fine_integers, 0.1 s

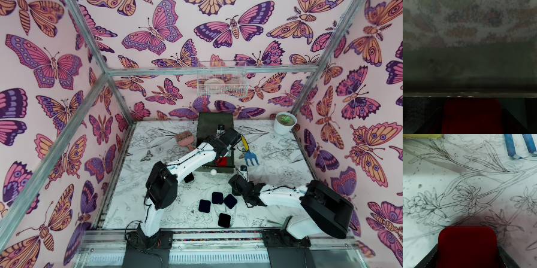R 247 -138 20, 59 -1 -80, -3 -100 -1, 59. L 385 -27 173, 60 -6 -80, -10 -100 0, 60. Camera -105 61 898, 63 0 -78, -1 -100 -2
24659,-13824,1957,-29834,532,-9808,5948,38484,-2716,17329,29491,-1418,9828,5964

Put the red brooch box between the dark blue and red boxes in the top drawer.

23567,-14799,2238,-30526,431,-9431,1911,38230,-2021,17454,29394,-1336,9802,7188
